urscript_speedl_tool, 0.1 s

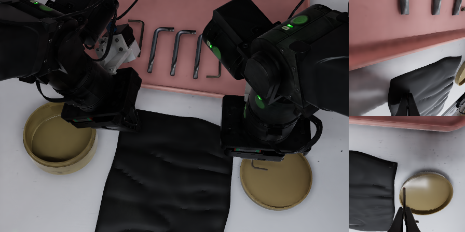R 120 642 264, -1 100 0, 100 1 -7, 2. L -40 683 320, 51 85 -10, 84 -52 -15, 0. Camera 701, 2 90 44, 100 -3 0

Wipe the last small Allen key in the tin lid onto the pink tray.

speedl(in_tool([0.070, -0.247, 0.048, 0.10, -0.31, 0.21]), a=5) # right
rq_move(255) # right
speedl(in_tool([-0.001, 0.005, 0.003, 0.00, 0.00, 0.00]), a=5) # left
rq_move(255) # left
